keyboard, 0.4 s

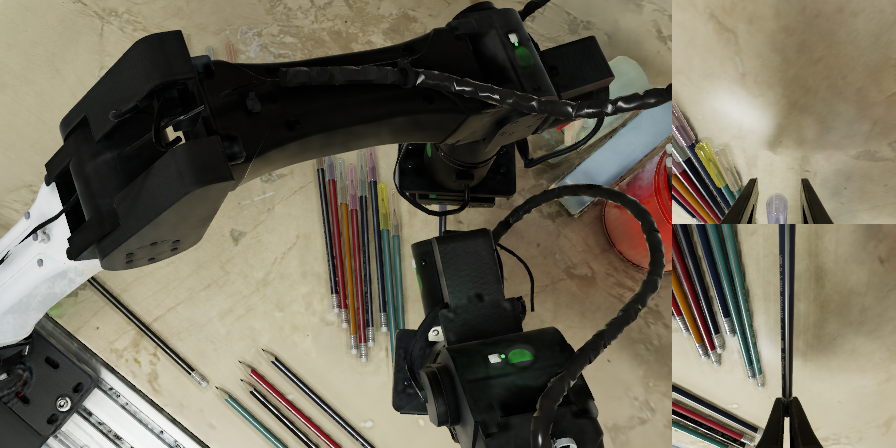R 98 700 31, -1 100 8, 100 2 -6, 6. L 107 719 201, -1 100 -9, 100 1 -5, 29. Camera 756, 0 97 23, 100 0 0

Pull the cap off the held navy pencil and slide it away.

R> a2 f3 x6
